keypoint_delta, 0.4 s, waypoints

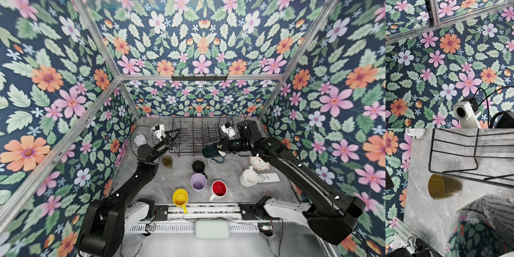R 115 521 306, -74 61 29, 66 73 17, 6. L -69 489 363, 78 -21 59, -2 -95 -32, 95. Camera 801, 0 77 63, 100 0 0

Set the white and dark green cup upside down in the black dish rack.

R490471541470419507450417509 L500501500499498500499498502
